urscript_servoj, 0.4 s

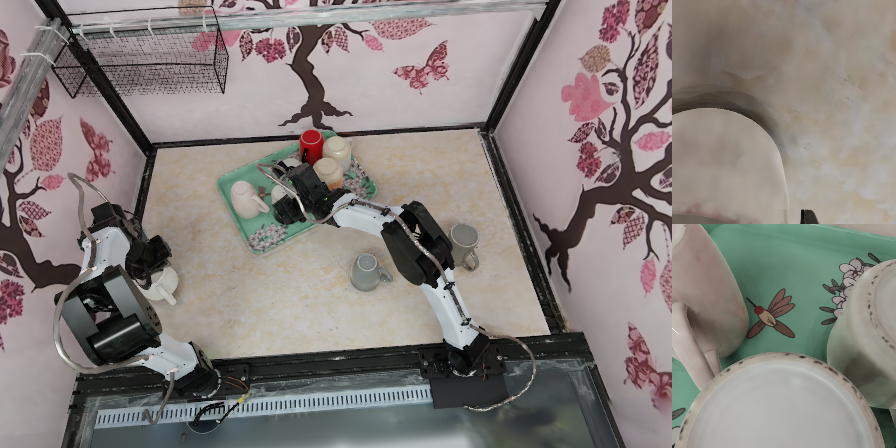R joints 42 129 96 -7 -1 0, 456 95 86, 57 51 -65, 66 -75 -1, 90. L joints 27 92 62 -52 9 -4, 283 422 79, 18 -6 -98, 50 -85 14, 9. Camera -130 -11 956, 49 -2 -87, -7 -100 -2
servoj([0.7272, 2.2531, 1.6680, -0.1256, -0.0102, -0.0040]) # right
rq_move(8) # right
servoj([0.4707, 1.6085, 1.0848, -0.9122, 0.1542, -0.0618]) # left
rq_move(232) # left

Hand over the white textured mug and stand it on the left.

servoj([0.7288, 2.3103, 1.7219, -0.1006, -0.0115, -0.0023]) # right
rq_move(7) # right
rq_move(255) # left
